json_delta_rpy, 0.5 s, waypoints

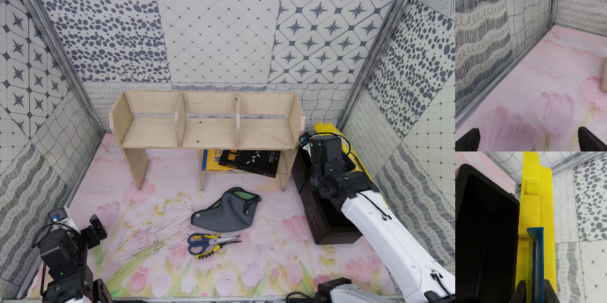R 332 -349 274, 70 -54 -46, 7 -59 81, 11. L 212 418 118, 82 43 -38, 47 -88 1, 88. Camera -117 -17 799, 68 -2 -73, -2 -100 1

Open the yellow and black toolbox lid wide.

{"right": {"position": {"x": 3.2, "y": -82.0, "z": 77.4}, "rotation": {"roll": 30.4, "pitch": -0.5, "yaw": 1.0}, "grip": 0.00}, "left": {"position": {"x": 0.0, "y": 0.3, "z": 0.6}, "rotation": {"roll": 0.0, "pitch": 0.0, "yaw": 0.6}}}
